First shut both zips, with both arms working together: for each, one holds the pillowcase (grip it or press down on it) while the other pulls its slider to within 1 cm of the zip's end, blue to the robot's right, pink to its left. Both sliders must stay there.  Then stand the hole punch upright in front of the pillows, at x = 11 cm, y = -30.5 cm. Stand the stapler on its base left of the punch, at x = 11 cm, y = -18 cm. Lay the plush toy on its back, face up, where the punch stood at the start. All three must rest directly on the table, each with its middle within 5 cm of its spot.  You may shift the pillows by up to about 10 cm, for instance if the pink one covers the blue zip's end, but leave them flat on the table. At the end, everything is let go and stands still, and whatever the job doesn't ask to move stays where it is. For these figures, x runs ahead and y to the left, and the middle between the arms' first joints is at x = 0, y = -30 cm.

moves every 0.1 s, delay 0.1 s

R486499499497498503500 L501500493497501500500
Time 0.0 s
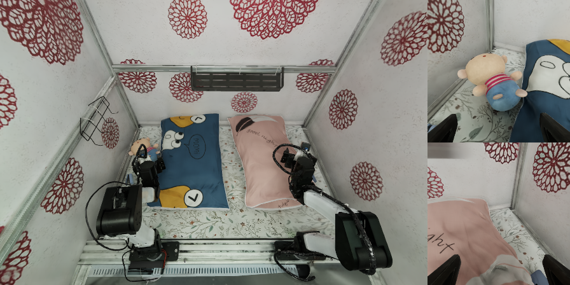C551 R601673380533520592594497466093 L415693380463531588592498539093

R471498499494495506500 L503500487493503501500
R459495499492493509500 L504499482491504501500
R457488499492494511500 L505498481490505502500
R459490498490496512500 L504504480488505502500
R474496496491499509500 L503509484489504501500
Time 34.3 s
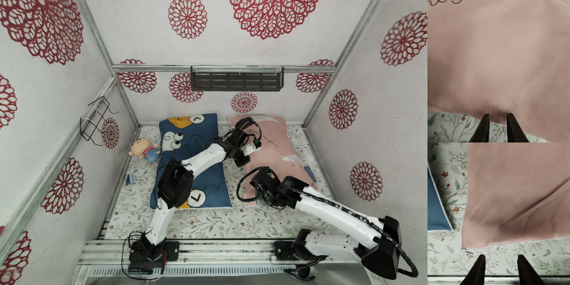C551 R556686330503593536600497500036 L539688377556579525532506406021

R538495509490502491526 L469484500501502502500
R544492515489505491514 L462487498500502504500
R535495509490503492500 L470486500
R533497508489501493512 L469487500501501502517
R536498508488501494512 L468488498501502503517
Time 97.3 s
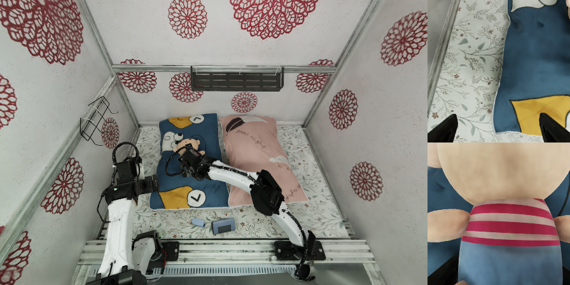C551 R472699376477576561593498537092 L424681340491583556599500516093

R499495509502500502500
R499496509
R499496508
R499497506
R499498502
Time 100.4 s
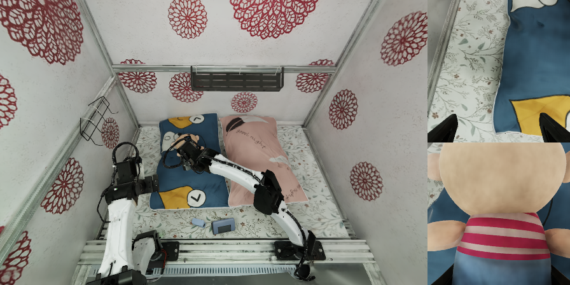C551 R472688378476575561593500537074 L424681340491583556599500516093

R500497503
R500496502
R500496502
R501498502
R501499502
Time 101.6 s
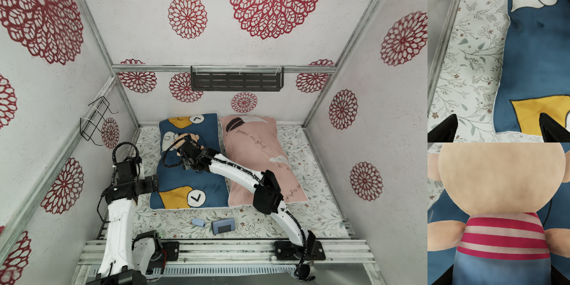C551 R472687379476575562593500537074 L424681340491583556599500516093

R540490494498495498500
R542473494499494501500
R538460495501492505500
R521462495503493506500
R521470493502492505500
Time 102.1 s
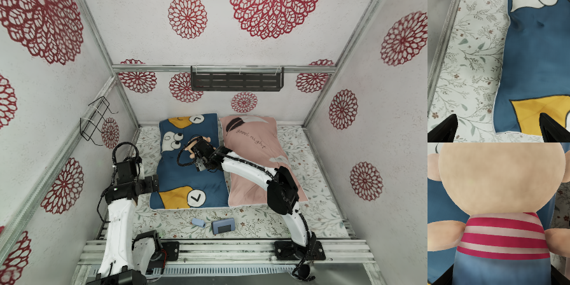C551 R490688377481580556592495539074 L424681340491583556599500516093

R525479491500492503500
R536484488498491501500
R528481492500493502500
R527477492501493503500
R527477489500493503500
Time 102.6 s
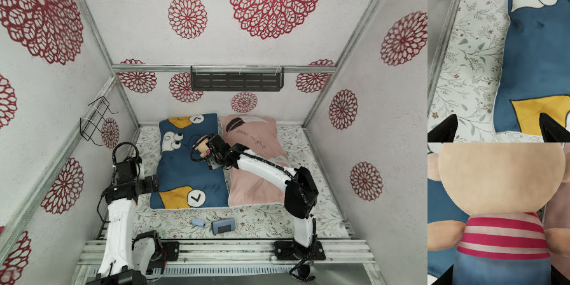C551 R502684376478582554590495544074 L424681340491583556599500516093

R535480486499493502500
R528482489499494503500
R530484488499494502500
R531486486499493502500
R538488484498493501500
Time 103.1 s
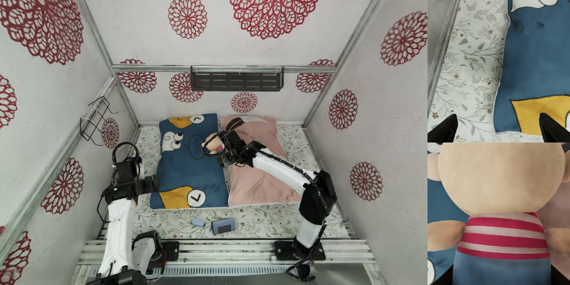C551 R515679375476582552588497546074 L424681340491583556599500516093

R529487486499495501500
R528486486499495502500
R530488484498495501500
R538490482497495501500
R531491485498496501500
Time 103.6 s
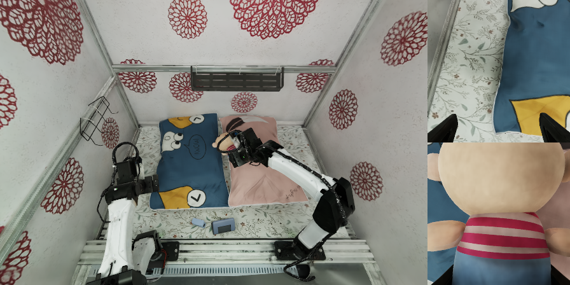C551 R529675373475583551588497548074 L424681340491583556599500516093

R530490484498495502500
R529492483498495502500
R536492482497495502500
R528493484498496502500
R527492483499496502500
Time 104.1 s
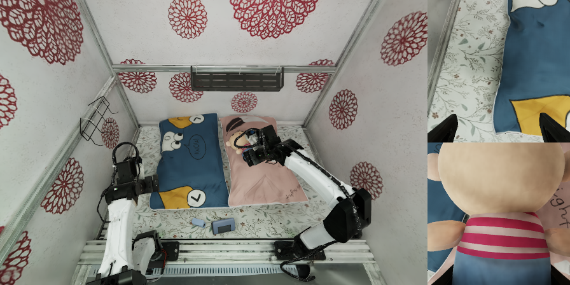C551 R545672372476583550589498546074 L424681340491583556599500516093

R528494481498496503500
R535495480498497503500
R527495484498498503500
R524497483499497503500
R525500483499497503500
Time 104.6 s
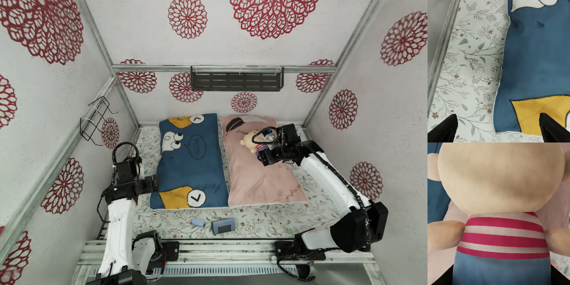C551 R559668370478583551591499542074 L424681340491583556599500516093

R533502481499499504500
R524500484500499503500
R521502484500498504500
R522506485501498504500
R531509484501500505500
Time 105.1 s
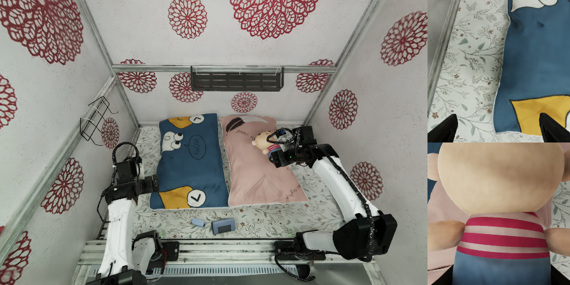C551 R573669367480583551593500537074 L424681340491583556599500516093

R522506487501500504500
R518505489503499504500
R518508490504499504500
R526513489504500505500
R519508493505500504500
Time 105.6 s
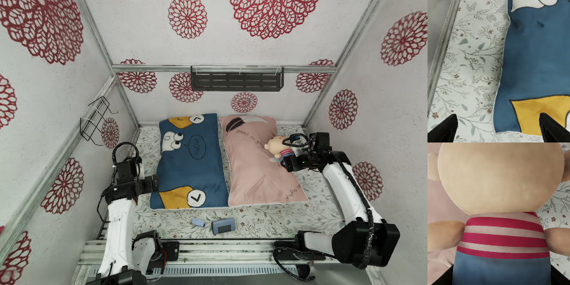C551 R590675363484584552596502527074 L424681340491583556599500516093

R516507495506499504500
R517509496507499504500
R524512494507500504500
R517509496507499503500
R515508497508498503500
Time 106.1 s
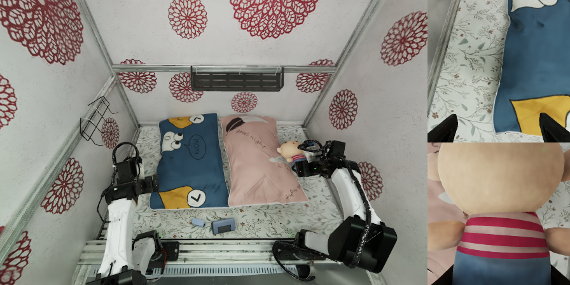C551 R604681360488583554598503518074 L424681340491583556599500516093

R517510498509498503500
R524513497509500503500
R516509498508499502500
R514510501508498502500
R517513501508498502500
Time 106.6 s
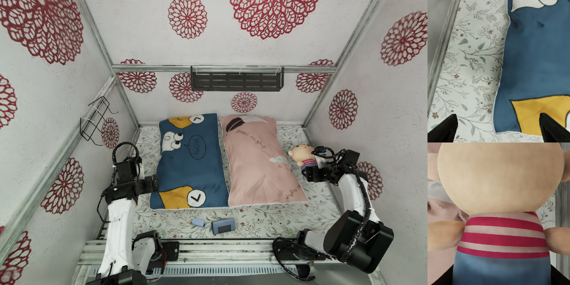C551 R614685359491581559599502512074 L424681340491583556599500516093

R525518499508499503500
R517514499507499502500
R515514501508498502500
R516514501510498501500
R512513502509497502500
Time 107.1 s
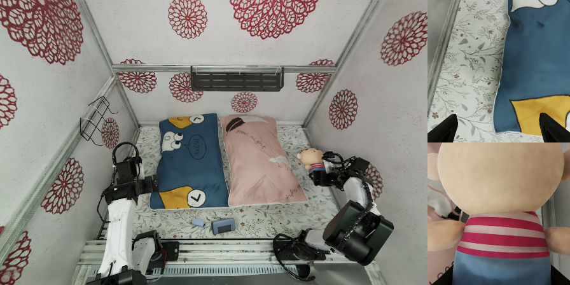C551 R626692357495578562600502506073 L424681340491583556599500516093

R507522501507497502500
R500526504507494501500
R494532504506494502500
R493531504506494502500
R492523505507495501500
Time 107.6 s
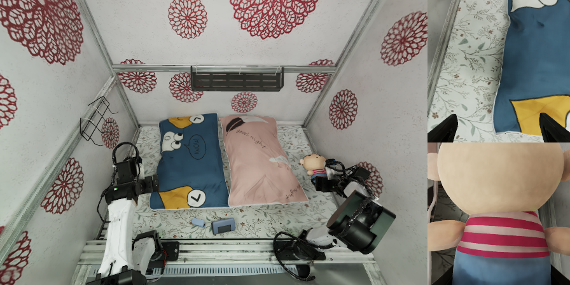C551 R632704356496578563600503504073 L424681340491583556599500516093

R492511506507495500500
R492507506507495500500
R491507505507495501500
R489511503505496502500
R487511501504496503500
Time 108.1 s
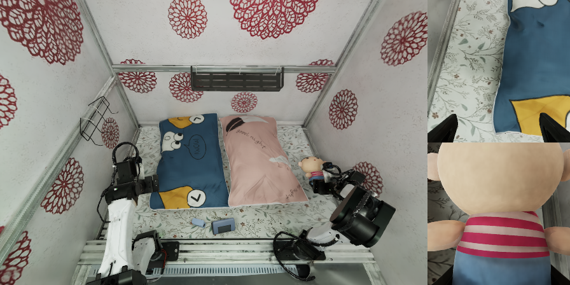C551 R633710357497576564600500505073 L424681340491583556599500516093

R488507502504496503500
R489505502505496503500
R488507502504496503500
R487509500504496504500
R487508500504496504500
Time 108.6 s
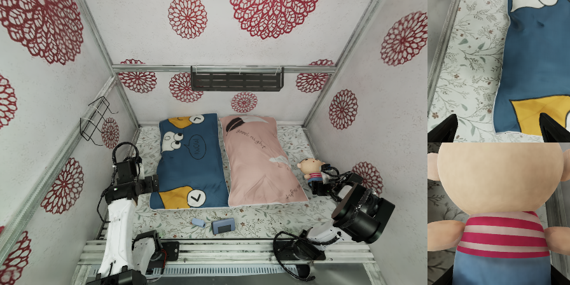C551 R633714357497576565600500505073 L424681340491583556599500516093

R487505500504496503500
R487501501504496503500
R487499501504496503500
R487500500504496504500
R486500500503496504500
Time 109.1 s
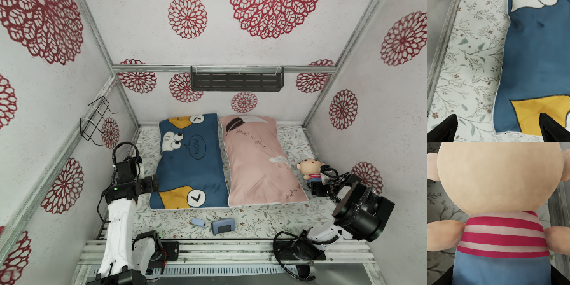C551 R633716357497576565600499505073 L424681340491583556599500516093

R486500500503496504500
R488500500503496504500
R492498501503497502500
R495497501502498501500
R498497501
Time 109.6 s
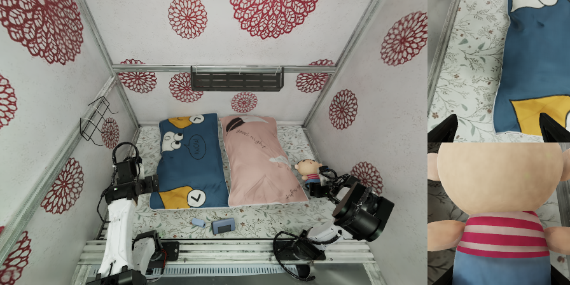C551 R630716357493574567600503507073 L424681340491583556599500516093

R500497501
R501498500
R501498500
R501498500
hold
hold
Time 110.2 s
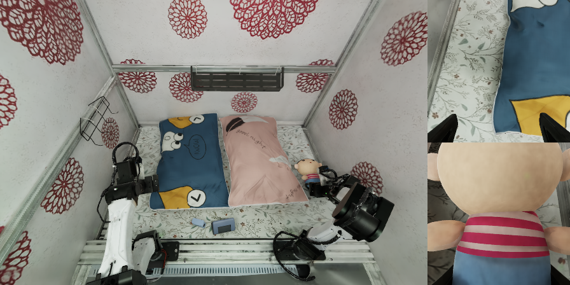C551 R630716357492573567600503508073 L424681340491583556599500516093

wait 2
R500503500
R500504500
R501504499500500500520
R501504499500500500520
R500504499499500500513
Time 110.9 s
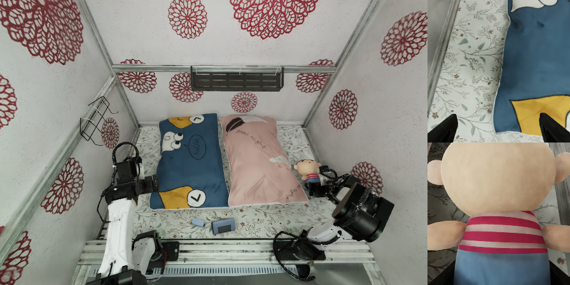C551 R630715357493573568600502508086 L424681340491583556599500516093

R499505499
R499506498
R499505498
R500497490
R501488481
R501472468
R501459459
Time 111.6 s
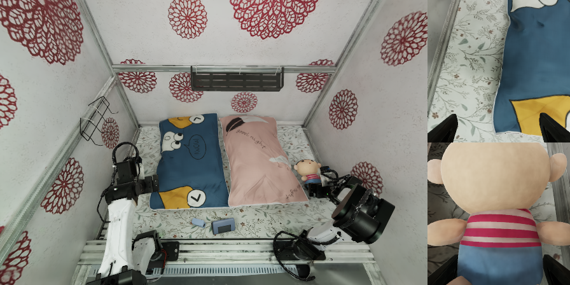C551 R631713355494573568600501508092 L424681340491583556599500516093

R497453459
R494452463498497503500
R491457470498496505500
R488462474497496506500
R487470479497497506500
